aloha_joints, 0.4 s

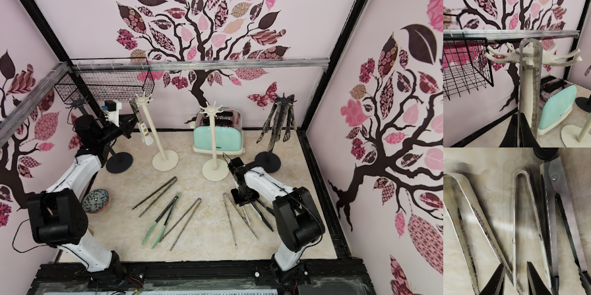R joints 24 97 65 -59 0 9, 260 -183 57, -1 -1 -100, 26 -96 0, 25. L joints 8 100 79 20 47 0, 514 246 341, 77 -63 -2, -63 -77 0, 3. Camera -108 -95 883, 64 0 -77, -2 -100 -2
[0.132, 1.748, 1.370, 0.354, 0.819, -0.002, 0.03, 0.421, 1.694, 1.127, -1.024, -0.004, 0.165, 0.27]

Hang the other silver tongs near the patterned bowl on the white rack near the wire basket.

[0.117, 1.757, 1.333, 0.430, 0.793, 0.005, 0.00, 0.421, 1.694, 1.127, -1.024, -0.004, 0.165, 0.28]
